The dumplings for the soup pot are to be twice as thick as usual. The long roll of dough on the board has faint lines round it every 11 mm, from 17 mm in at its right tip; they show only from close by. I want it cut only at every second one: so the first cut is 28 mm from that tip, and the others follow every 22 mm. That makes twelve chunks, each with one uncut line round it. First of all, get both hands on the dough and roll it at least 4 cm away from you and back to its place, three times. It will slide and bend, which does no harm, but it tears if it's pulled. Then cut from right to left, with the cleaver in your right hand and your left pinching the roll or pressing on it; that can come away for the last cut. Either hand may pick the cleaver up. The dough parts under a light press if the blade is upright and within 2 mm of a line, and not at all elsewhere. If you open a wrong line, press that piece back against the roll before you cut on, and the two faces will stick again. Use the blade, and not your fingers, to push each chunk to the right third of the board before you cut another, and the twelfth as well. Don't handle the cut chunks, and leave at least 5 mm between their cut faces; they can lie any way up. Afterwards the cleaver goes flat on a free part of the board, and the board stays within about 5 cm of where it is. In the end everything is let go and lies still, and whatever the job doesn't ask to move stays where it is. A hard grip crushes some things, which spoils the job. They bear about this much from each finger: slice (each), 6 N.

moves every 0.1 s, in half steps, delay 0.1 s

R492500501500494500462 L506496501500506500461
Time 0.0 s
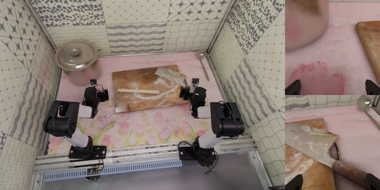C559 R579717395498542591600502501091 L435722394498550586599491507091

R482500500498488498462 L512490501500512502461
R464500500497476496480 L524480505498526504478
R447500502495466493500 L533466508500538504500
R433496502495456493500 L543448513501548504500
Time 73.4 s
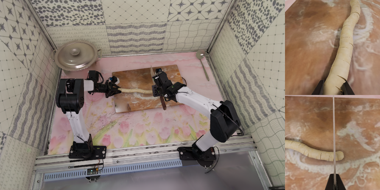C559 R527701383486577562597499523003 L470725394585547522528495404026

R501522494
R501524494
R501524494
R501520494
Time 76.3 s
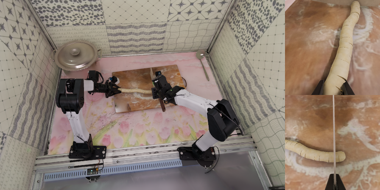C559 R527706384486576564597498523003 L470725394585548522528494404026

R501512490
R503510490
R503508492
R503506492
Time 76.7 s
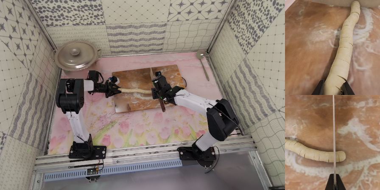C559 R527707384487576563597498523003 L470725394585548522528494404026

R503506492
R503504492
R503504492
R503504494
R502502496
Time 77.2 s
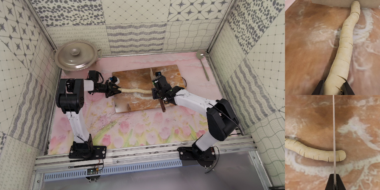C559 R527708383486577562597499523003 L470725394585548522528494404026

hold
R500496502
R500496502
R502496502
R502496502
R500496502
R500496502
R500496502
R500496502
R506496503502492500498
R511494505502484500498
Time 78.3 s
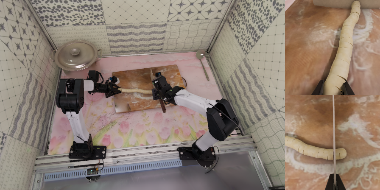C559 R527708382487578561597498524003 L470725394585548522528494404026

R525492509504468502498
R537492515502458502498
R553492525504454500498
R566492534504456499498
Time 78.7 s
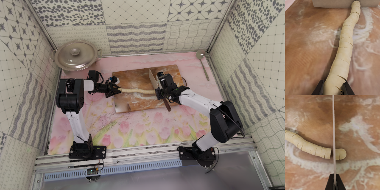C559 R533708384474579556592502539003 L470725394585548522528494404026

R557492531506464497498
R562492534508476497498
R564492538509486495498
R575492547508494497498
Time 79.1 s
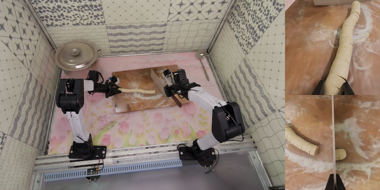C559 R543708388465579551586504552003 L470725394585548522528494404026

R559492543509498495498
R561492548509510495498
R561492548509518493498
R566492550509526491498
